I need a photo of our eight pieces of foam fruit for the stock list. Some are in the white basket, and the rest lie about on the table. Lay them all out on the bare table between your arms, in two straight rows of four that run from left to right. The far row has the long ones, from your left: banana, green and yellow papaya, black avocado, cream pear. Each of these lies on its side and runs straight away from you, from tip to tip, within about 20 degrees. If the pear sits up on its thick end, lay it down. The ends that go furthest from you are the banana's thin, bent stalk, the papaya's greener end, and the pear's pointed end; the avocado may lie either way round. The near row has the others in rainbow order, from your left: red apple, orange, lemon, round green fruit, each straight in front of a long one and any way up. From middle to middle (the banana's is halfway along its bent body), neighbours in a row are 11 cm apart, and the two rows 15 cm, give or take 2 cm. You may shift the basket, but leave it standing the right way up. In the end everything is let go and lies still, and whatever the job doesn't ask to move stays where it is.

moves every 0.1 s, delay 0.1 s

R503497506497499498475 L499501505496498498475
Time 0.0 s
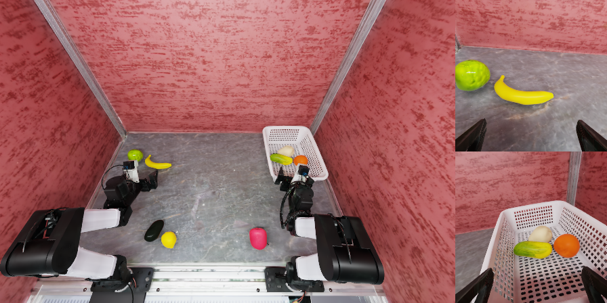C551 R573665359517512598598505482092 L410674363510531594599489494091

R506494513494498496475 L498502510491496496475
R512485526485493489486 L496503519480491491487
R515476537479488483500 L496503524472486487500
R515477539472480479500 L496508522464479484500
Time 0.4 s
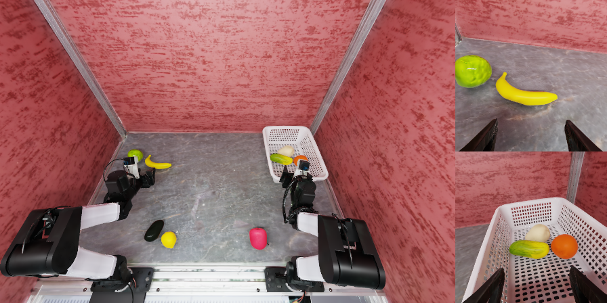C551 R577662365516519597599499484067 L409674368506540591599484500067

R511492534464475477500 L495519514457474483500
R506510527460470477500 L494533506451469484500
R502522523457466478500 L492541498448465486500
R499530520459462481500 L491539494449461490500
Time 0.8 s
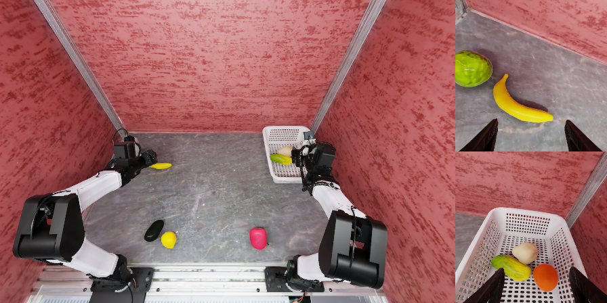C551 R585649381505538592596474505066 L408670381497565576592472528067

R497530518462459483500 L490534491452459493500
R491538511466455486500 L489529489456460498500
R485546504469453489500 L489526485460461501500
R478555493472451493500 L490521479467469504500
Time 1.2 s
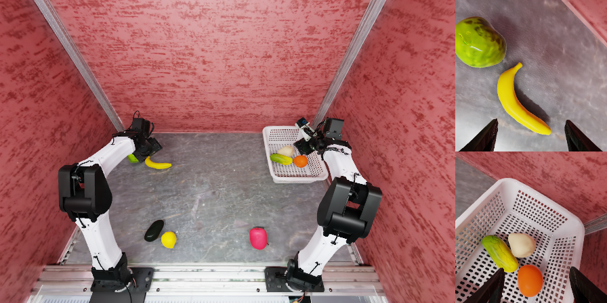C551 R588655394486567573580464548066 L407675391483589542572482567067

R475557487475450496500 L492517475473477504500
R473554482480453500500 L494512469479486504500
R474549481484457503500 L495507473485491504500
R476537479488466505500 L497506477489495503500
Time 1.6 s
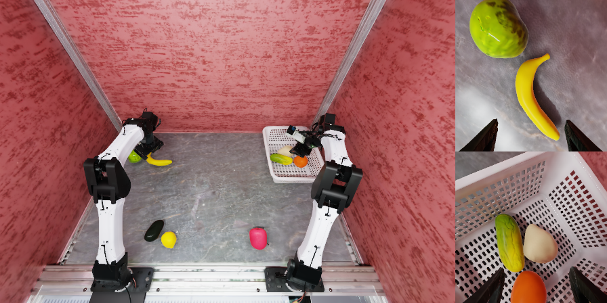C551 R585672398465582546548473584066 L405679391475595521556497583067

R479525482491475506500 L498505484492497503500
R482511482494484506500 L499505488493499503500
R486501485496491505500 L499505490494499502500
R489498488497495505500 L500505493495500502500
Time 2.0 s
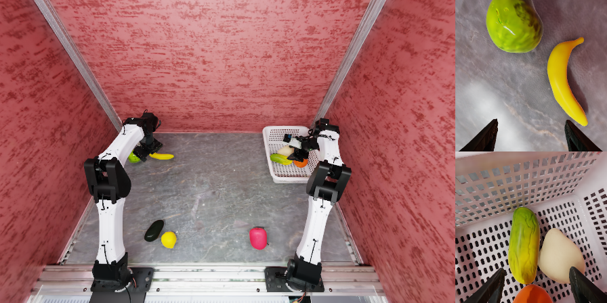C551 R582681396456584532528479594066 L404679388474595515554501584067

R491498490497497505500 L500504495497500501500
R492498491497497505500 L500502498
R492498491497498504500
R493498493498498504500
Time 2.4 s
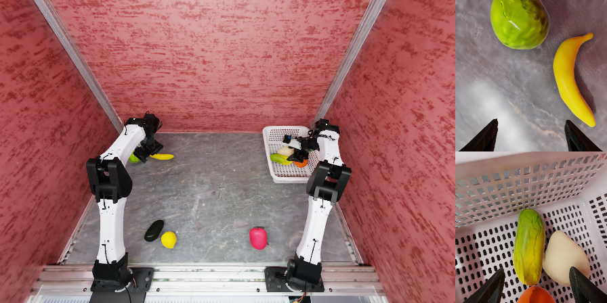C551 R581681394454584530526481595066 L404680386473595512554505584067

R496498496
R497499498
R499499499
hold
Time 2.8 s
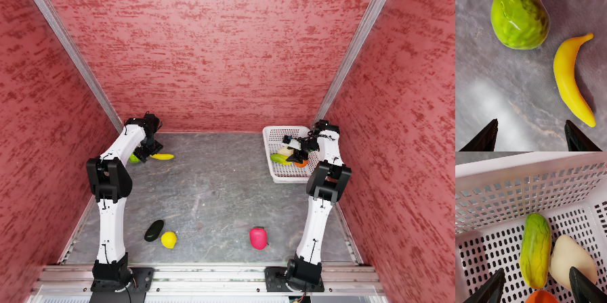C551 R579680393451583528525483595066 L404680386472595512554505584067

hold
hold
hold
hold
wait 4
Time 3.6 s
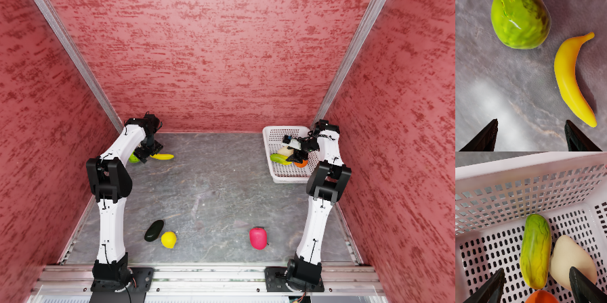C551 R579680393451582528525483595066 L404680386472595511554505584067

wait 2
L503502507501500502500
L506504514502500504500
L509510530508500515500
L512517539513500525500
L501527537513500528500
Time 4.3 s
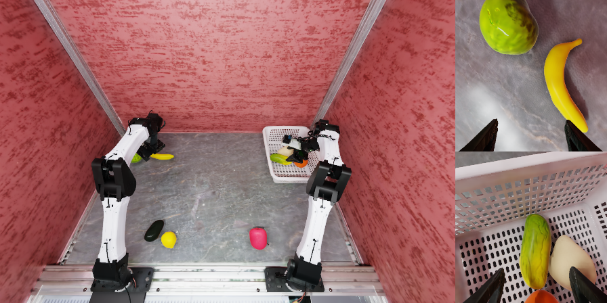C551 R579680393451582528525483595066 L406682391466593515554506584067

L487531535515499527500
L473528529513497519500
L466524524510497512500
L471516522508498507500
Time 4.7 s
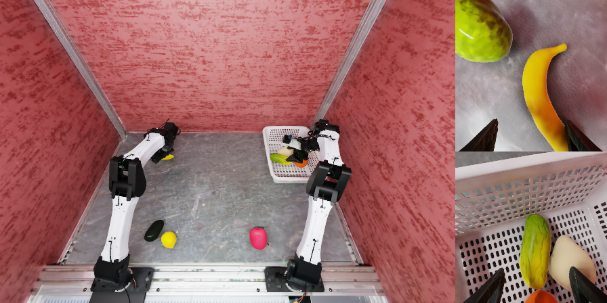C551 R579680393451582528525483595066 L407693398447582524554510583067

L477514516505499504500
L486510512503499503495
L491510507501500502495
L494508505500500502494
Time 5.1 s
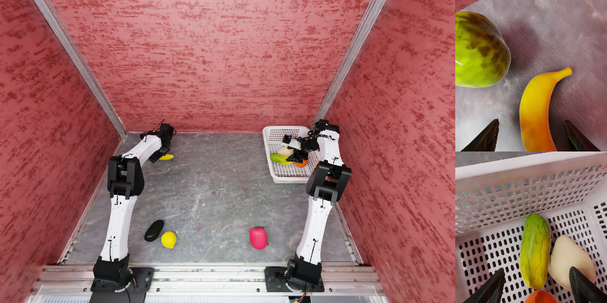C551 R579680393451582528525482595066 L401696402445579527552508585063

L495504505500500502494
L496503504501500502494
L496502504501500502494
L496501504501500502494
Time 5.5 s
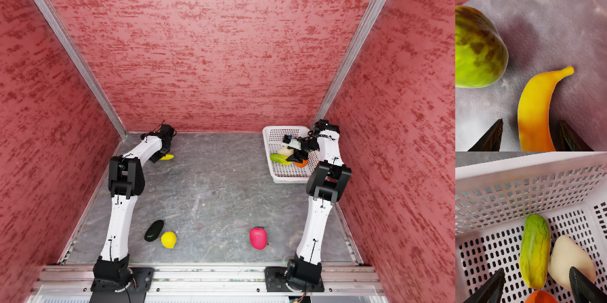C551 R579680393451582528525482595066 L401697402445579527553508585055

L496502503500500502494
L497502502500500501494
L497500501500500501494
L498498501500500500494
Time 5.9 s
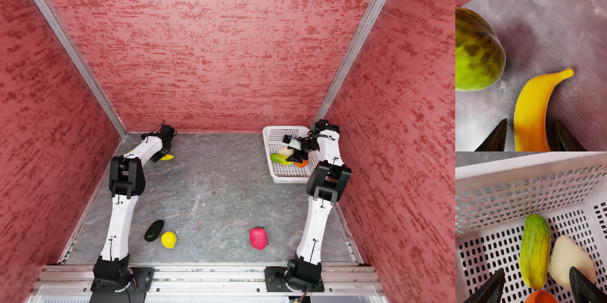C551 R579680393451582528525482595066 L400698403443578527553509584046

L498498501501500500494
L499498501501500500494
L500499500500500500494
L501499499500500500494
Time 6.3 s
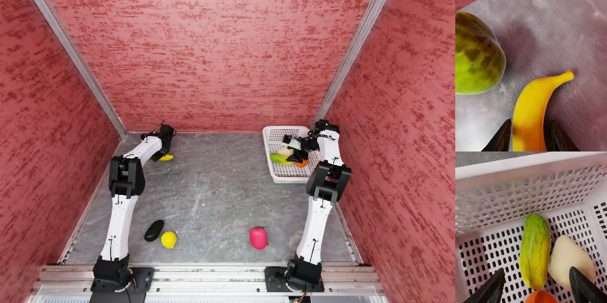C551 R579680393451582528525482595066 L400698403443577528553508584038

L501499499500500500494
L501499499500500500494
L501500499500500500494
L501499499500500500494
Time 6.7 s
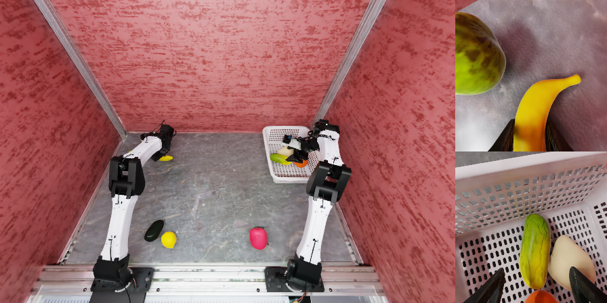C551 R579680393451582528525482595066 L400698403443577528553508585030

L501500499500500500494
L501500499500500500494
L500500499500500500494
L500499499500500500494
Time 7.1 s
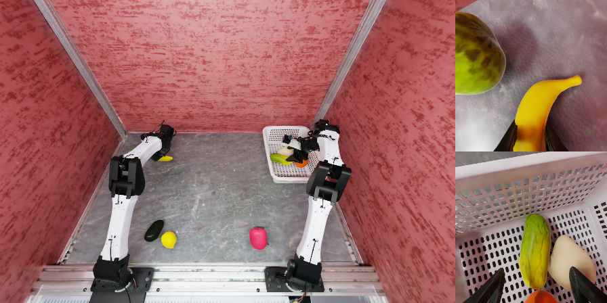C551 R579680393451582528525483595066 L400698403443577528553509584024

L500499499500500499495
L500498500500500499495
L501498500500500499507
L501497500
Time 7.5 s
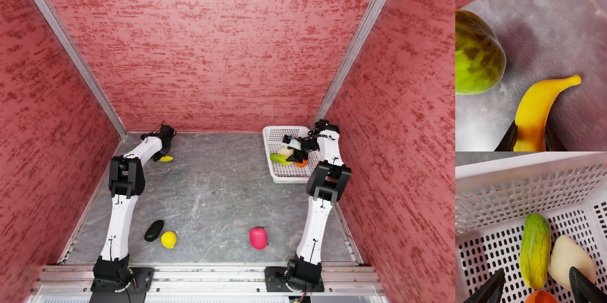C551 R579680393451582528525483595066 L399698403443577528553509584023

L502493499
L504489499
L509475495500502499500
L513460492500503498500
L530457477499514495500
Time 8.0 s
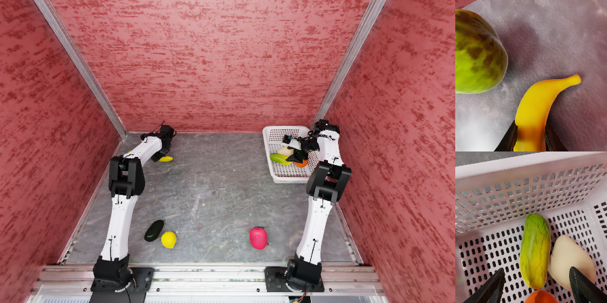C551 R579680393451582528525483595066 L399697402443578526553510584023

L548460464498524492500
L561469457499535490500
L567474468503542488500
L565482474507546489500
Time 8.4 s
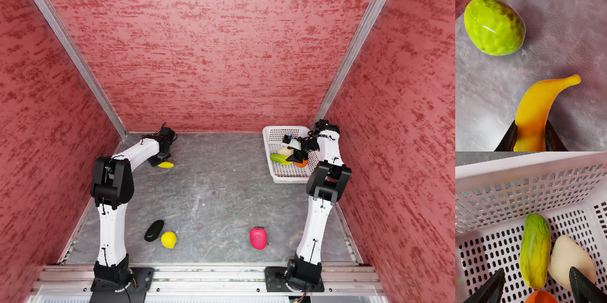C551 R579680393451582528525483595066 L411688386453583531570514570023

L563485476509548490500
L565486476512548492500
L570483476516547493500
L565490482517540494500
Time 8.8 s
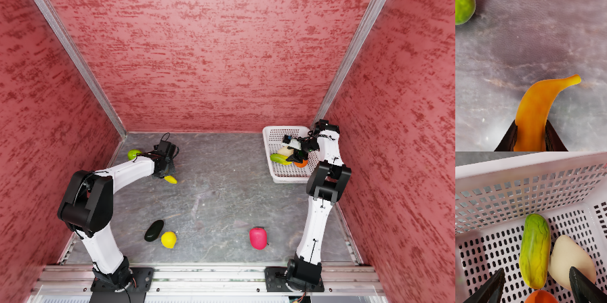C551 R579680393451582528525483595066 L426688370477586546594507533023

L558498487517533495500
L540510502514521495500
L526517510511512495500
L517513517509506495500
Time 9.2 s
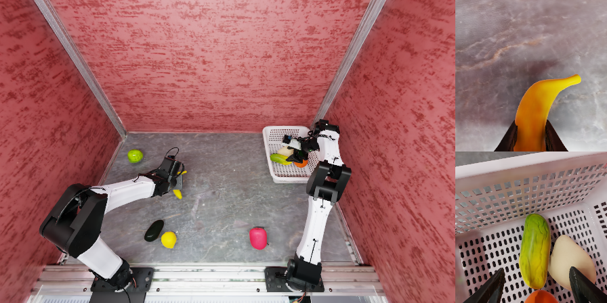C551 R579680393451582528525483595066 L439692360494582557600504504023

L514513516508504495500
L512510512506504496500
L511505510505503496500
L511501510504503497500
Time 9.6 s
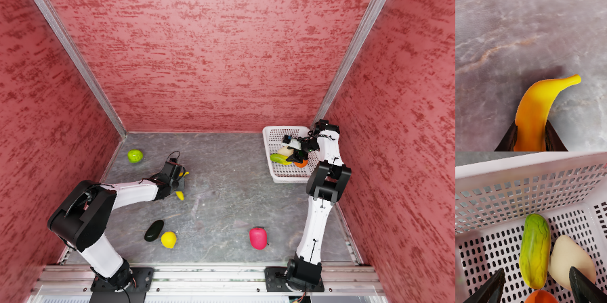C551 R579680393451582528525483595066 L441696362497580560600503502023

L510500508503503497500
L509500507503503497500
L509500507502503497500
L509501506502503497500
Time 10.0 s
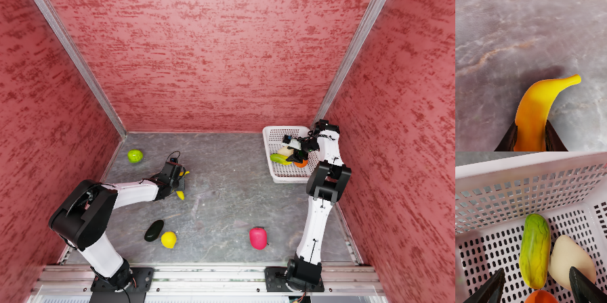C551 R579680393451582528525483595066 L441696363497579562600502502023

L507501505502502498500
L506499504502501498535
L504498503501501499535
L503498501501501499519
